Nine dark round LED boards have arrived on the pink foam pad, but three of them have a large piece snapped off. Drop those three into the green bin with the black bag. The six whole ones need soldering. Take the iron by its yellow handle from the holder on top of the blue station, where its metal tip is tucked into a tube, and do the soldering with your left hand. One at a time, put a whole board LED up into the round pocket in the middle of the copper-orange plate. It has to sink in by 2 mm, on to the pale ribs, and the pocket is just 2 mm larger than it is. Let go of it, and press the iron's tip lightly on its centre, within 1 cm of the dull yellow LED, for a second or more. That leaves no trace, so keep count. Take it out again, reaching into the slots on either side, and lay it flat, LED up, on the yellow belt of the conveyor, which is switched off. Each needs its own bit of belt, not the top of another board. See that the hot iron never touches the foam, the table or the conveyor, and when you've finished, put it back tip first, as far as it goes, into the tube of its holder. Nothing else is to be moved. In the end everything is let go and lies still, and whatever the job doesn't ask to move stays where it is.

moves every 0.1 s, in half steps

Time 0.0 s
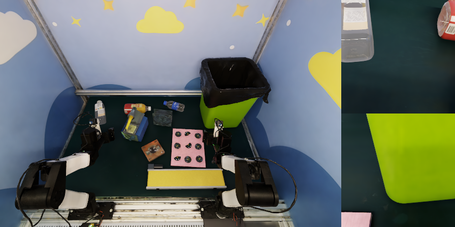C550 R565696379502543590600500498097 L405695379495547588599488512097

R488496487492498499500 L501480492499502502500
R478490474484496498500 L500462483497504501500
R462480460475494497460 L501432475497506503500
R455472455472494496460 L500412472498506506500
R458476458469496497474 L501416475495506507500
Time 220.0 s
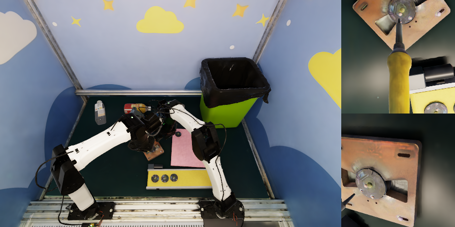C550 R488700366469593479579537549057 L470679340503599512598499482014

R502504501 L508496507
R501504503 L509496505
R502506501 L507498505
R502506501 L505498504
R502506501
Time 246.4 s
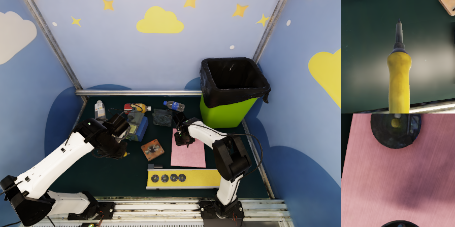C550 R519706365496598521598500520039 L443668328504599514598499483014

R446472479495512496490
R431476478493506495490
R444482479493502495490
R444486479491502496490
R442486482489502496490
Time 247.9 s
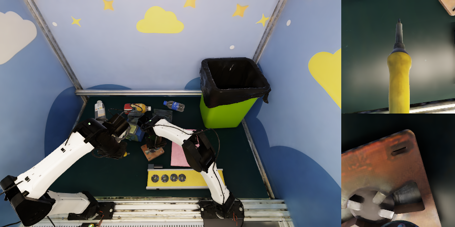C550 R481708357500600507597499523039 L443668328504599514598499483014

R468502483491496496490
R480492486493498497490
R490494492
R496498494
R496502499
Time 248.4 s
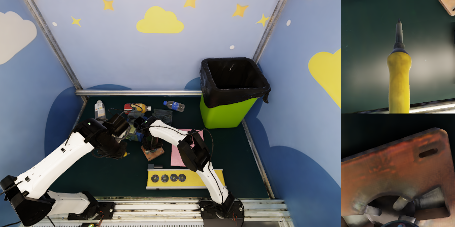C550 R478710356501600505597498524039 L443668328504599514598499483014

R493504502
R490502503
R488500504
R490496503
R490490503
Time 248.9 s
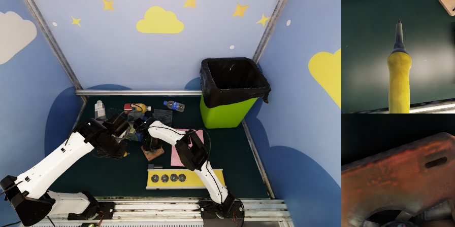C550 R477714357502600503597497524039 L443668328504599514598499483014

R491488501
R493486502
R494488500
R494488500
R496488499
R499492497
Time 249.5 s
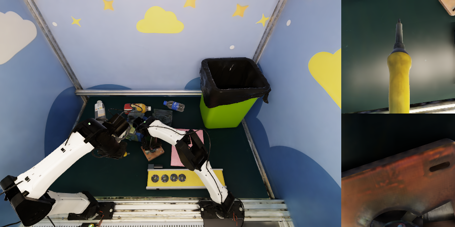C550 R476712358500600504597499524039 L443668328504599514598499483014

R502496494
R502502494
R502502494
hold
hold
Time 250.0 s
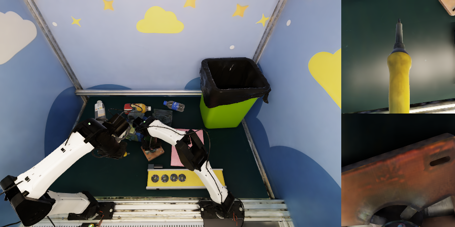C550 R476712357501600503597498524039 L443668328504599514598499483014

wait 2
R500506500
R498510499502498501490
R498512499
R500516500
R503516499
R503514499
R503510499
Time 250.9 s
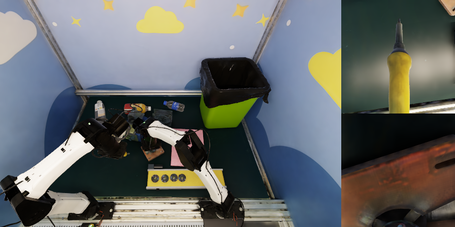C550 R476713357501600504597498524039 L443668328504599514598499483014

R502508501
R503508499
R503508499
R503508499
R502504501
hold
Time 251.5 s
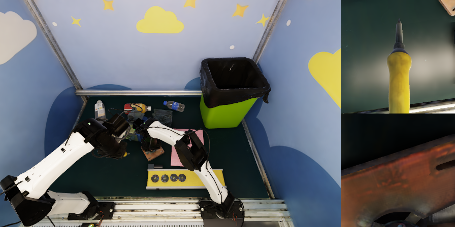C550 R476714357501600504597498524039 L443668328504599514598499483014

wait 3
R500500504
R501500509
R499500513
R497500518
R497500518
R494500515
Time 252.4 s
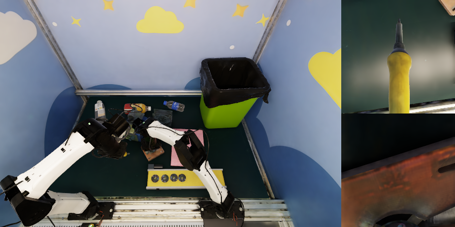C550 R475714357501600503597498525039 L443668328504599514598499483014

R496500511
R495500513
R495500513
R496500511
R496500511
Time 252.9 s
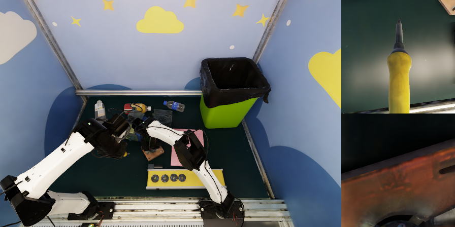C550 R475714357502600503597498525039 L443668328504599514598499483014

R498500510
R498500510
R499500508
R500500506
R500500504
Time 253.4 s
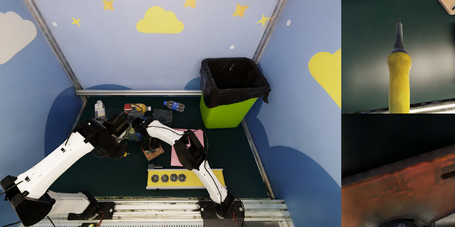C550 R475714358501600504597498526039 L443668328504599514598499483014

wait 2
R504500501
R506500502
R504500506
R503500508
R503500503
hold
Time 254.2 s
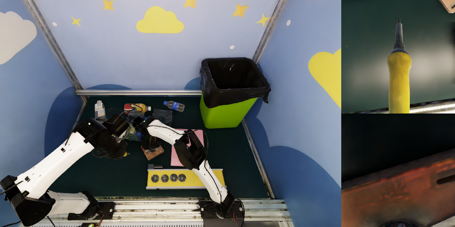C550 R475714360500600504597499525039 L443668328504599514598499483014

hold
R503500497
R503500497
R501500496
R503500497
R503500497
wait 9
R501500498500502500519
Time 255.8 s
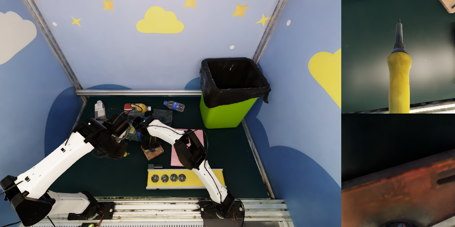C550 R475714360500600504597499525041 L443668328504599514598499483014

R501500498500502500519
R501500498500502500514
hold
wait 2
R499482497
R501462498
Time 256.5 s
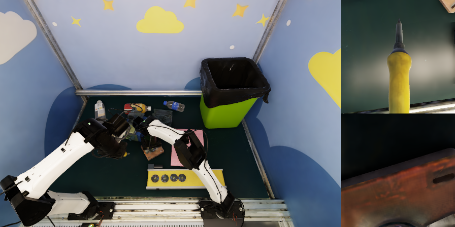C550 R476714359502600504597497525057 L443668328504599514598499483014

R509452504495494509500
R512442513493486519500
R523444519487478527500 L521504512
R528438521486472536500 L543506523
R525436514488470538500 L567508536
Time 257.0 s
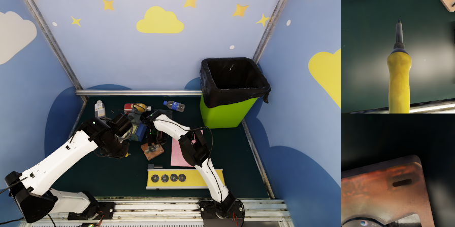C550 R482711363495600496595506530057 L446670329502599511598500482014

R514438508490468537500 L583504546
R506442502491468535500 L588500550508496497490
R495450496494474528500 L560496538508496497490
R494452493495476526500 L553504535508496497490
R495450496496478526500 L546508530508496497490
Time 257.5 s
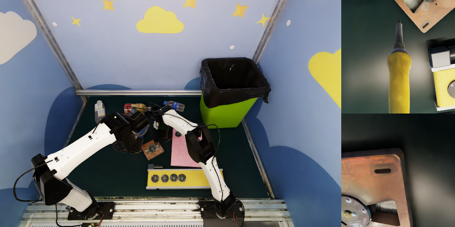C550 R487708365484598486590520540057 L459673336502599511598500482014

R497448501496480526500 L552510533507496498490
R499448504499484525500 L552510533505496498490
R497448503500484523500 L542506529506496496490
R489450502503488520500 L528500521506496496490
R487450501503488520500 L523498517508498497490
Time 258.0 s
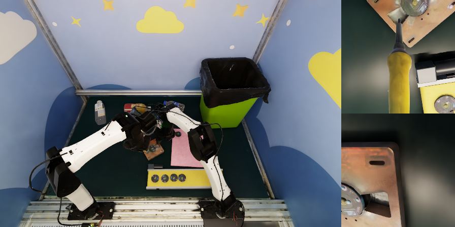C550 R489708366479596481586527544057 L465676340502599511598500483014

R486450503503490520500 L522498515505500498490
R488450504503490520500 L523502517505500498490
R489450507504490519500 L523504517
R489452507504490519500 L524504516505498498490
R487452506504490519500 L524502516505498498490
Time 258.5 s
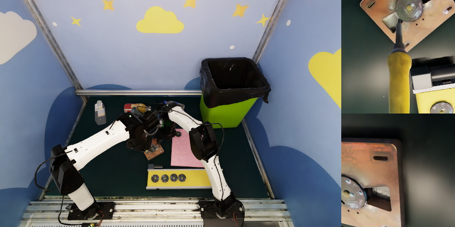C550 R490706366476595480583531546057 L468679341502599511598500483014

R488458504502492518500 L522498515505498498490
R487460501503494516500 L517494513505500498490
R485464501503494514500 L511492511505500498490
R485464501504494512500 L510492508505500498490
R483464500504496512500 L510492508505500498490
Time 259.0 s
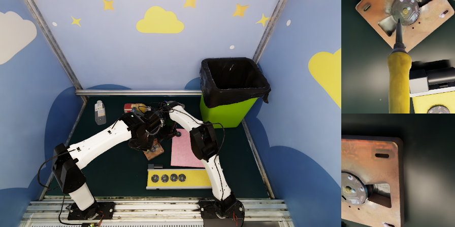C550 R491705367474594479582533547057 L469679342502599511599500483014

R484464503504496512500 L510492508505500498490
R484468503504496512500 L508492507
R489474500503498510500 L505496504
R494480500502498505500
R497484501
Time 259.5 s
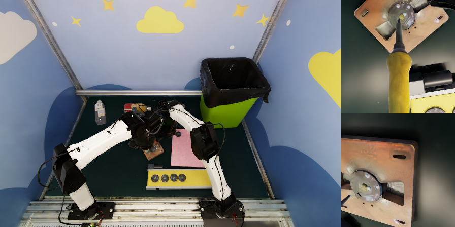C550 R489702367470593479579537549057 L470678343503599514598499483014

R499490502
hold
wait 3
L501508498
L503512499
L503518497
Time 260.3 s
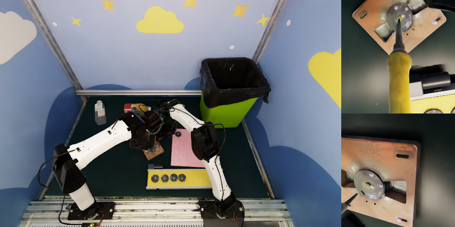C550 R488701367470593479579537549057 L471678343504599515598498483014

L501522496
L498528495
L495528496
L495524496
L495516496
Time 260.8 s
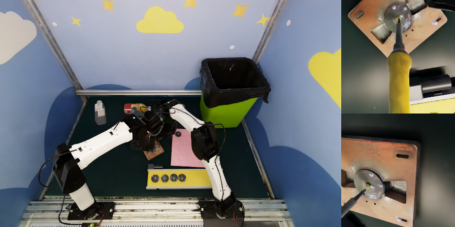C550 R488701367470593479579537549057 L472681343504599514598498483014

L495512496
L495510496
L493510495
L493510495
L493510495
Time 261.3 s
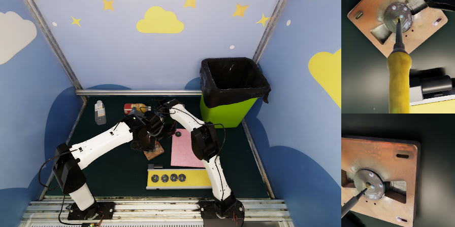C550 R488701367470593479579537549057 L472682343504599514598499483014

L495506496
L496504499
L496504499
L496502499
L496502499
L496502499
L497502497
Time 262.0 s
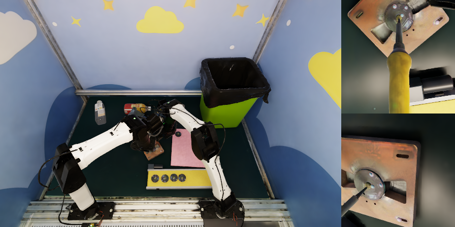C550 R488701367470593479579537549057 L471682343504599514598499483014

L496502499
hold
hold
hold
hold
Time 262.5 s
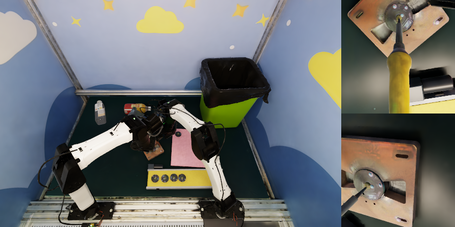C550 R489701367470593479579536549057 L471682343504599514598499483014

hold
hold
hold
L499482497
L497464497
L475448486
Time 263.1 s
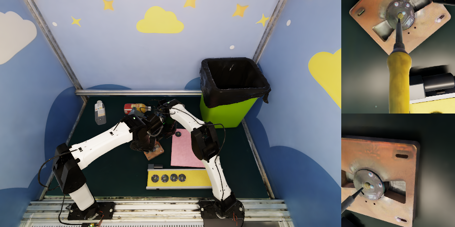C550 R489701367470593479579536549057 L471681342503599513599500483014

L455434478
L455440478
R495504496505502498505 L440440473506500496490
R490504492510502495505 L429452467
R489506489513502494500 L424464465
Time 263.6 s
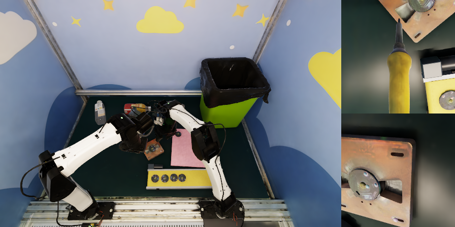C550 R489702366472594480580534549061 L461674337502599513599500484014

R475504488524502492500 L421464466
R464504486533504491500 L424464465
R467504492533506491500 L435468469
R461504496540508490500 L443472470501506496490
R459508501545510489500 L450476474501506496490
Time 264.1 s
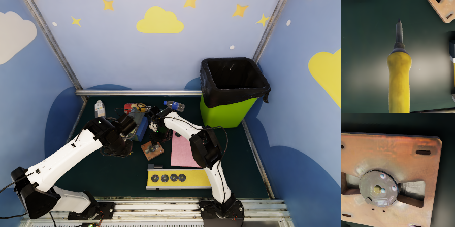C550 R483703360480598496582519554061 L446670331501599514599501485014

R470508506538510491500 L467482481499506497490
R469508508540510492500 L485482488500506496490
R473510515541510492500 L500484494500506496490
R482508514537510493500 L503486497500504494490
R483508517527510497500 L503486497500502494490
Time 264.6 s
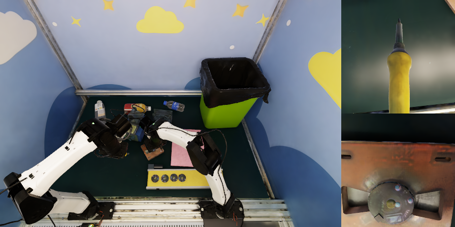C550 R479707357488598514583502556061 L443670329501599513599502483014

R484508520519508501500 L503486497502502494490
R490510520514508503500 L503486497502502494490
R492516514510506502500 L504486500502502494490
R495522509507504503500 L504488501
R491524507506502502500 L503490503
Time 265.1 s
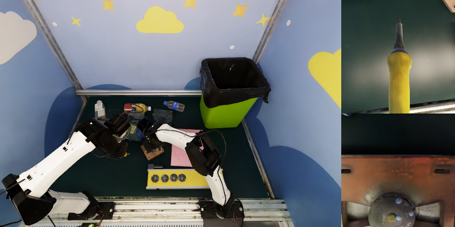C550 R477708359488597520584500554061 L443669328503599513598499482014

R490524505506502502500 L503494503
R490518505 L502496501
R492518503
R494518504
R496516505
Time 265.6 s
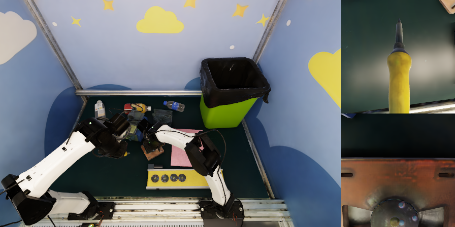C550 R477709359487597521584500554061 L443668329503599513598499482014

R496516505
R497516503
R497512501
R500512500
R503512499
